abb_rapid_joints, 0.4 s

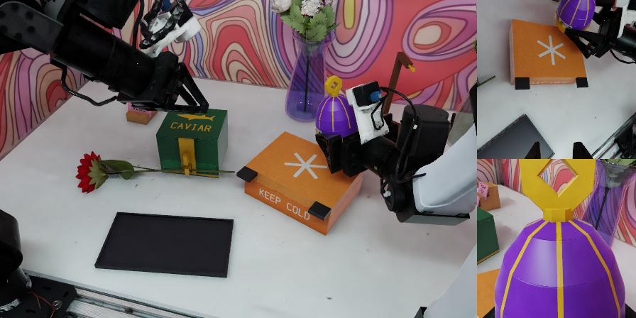R joints 11 89 26 50 -29 -13, 376 -155 142, 76 63 -18, 65 -75 11, 80. L joints -49 63 65 -44 3 -28, 211 56 262, 46 -59 -66, -45 -80 40, 21. Camera -243 -130 566, 74 20 -64, 26 -97 0
T_ROB_R: MoveAbsJ [10.9,89.0,26.0,50.2,-29.2,-12.7], vmax, fine, tool0;
T_ROB_R: g_MoveTo 79.8;
T_ROB_L: MoveAbsJ [-48.7,63.1,65.2,-43.7,2.8,-28.5], vmax, fine, tool0;
T_ROB_L: g_MoveTo 21.1;

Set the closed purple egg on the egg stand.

T_ROB_R: MoveAbsJ [4.6,98.7,30.6,61.7,-31.4,-8.0], vmax, fine, tool0;
T_ROB_R: g_MoveTo 39.4;
T_ROB_L: MoveAbsJ [-48.7,63.1,65.1,-43.7,2.8,-28.6], vmax, fine, tool0;
T_ROB_L: g_MoveTo 22.1;
